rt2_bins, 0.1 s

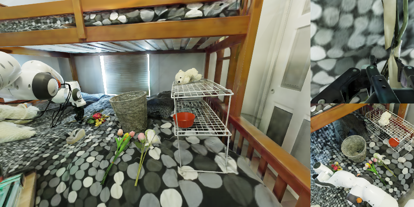R 373 736 32, 4 14 -99, 51 85 14, 28. Camera 241 -387 476, 61 73 -30, 76 -64 -1

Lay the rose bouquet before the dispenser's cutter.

0 126 127 141 128 128 128 255
